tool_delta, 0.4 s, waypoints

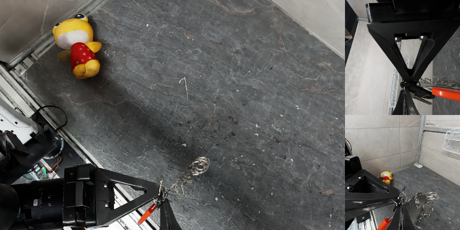R -7 377 -26, -22 18 96, 97 0 22, 1. L -33 372 -2, 99 0 12, 1 99 -13, 2. Camera 750, 0 97 26, 100 0 0

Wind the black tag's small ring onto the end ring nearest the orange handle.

R499499500502499499499 L484493500499495454498
